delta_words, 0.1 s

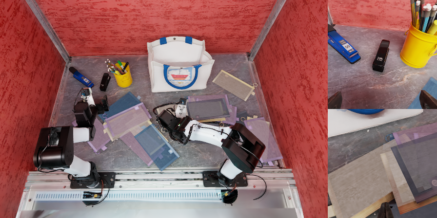R 72 904 431, 13 70 70, 98 2 -20, 0. L -356 885 530, -2 33 95, 99 -9 5, 95. Camera 982, -1 88 47, 100 1 0

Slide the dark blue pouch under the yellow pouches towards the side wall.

R left 18 down 15 near 15 tipnear 5 cw 2
